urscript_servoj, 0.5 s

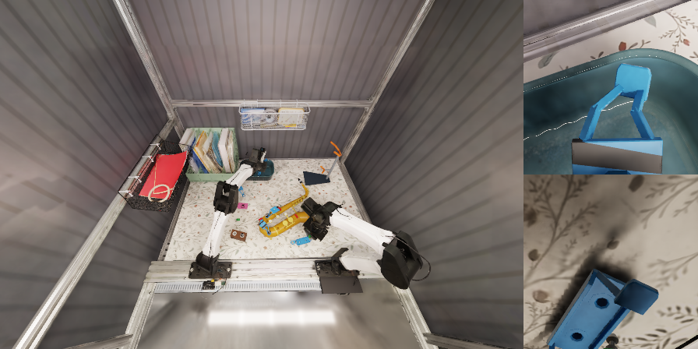R joints 33 71 44 -64 -6 81, 135 -191 79, -8 8 -99, -73 -68 0, 12. L joints -22 145 128 -28 0 1, 611 48 98, 66 -28 -70, -39 -92 0, 31. Camera -125 54 897, 63 0 -77, -1 -100 -1
servoj([0.5766, 1.2382, 0.7724, -1.1169, -0.1076, 1.4222]) # right
rq_move(219) # right
servoj([-0.3903, 2.5225, 2.2420, -0.4804, 0.0007, 0.0221]) # left
rq_move(165) # left

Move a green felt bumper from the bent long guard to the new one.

rq_move(255) # right
servoj([-0.3839, 2.5558, 2.2461, -0.4614, -0.0051, 0.0206]) # left
rq_move(255) # left
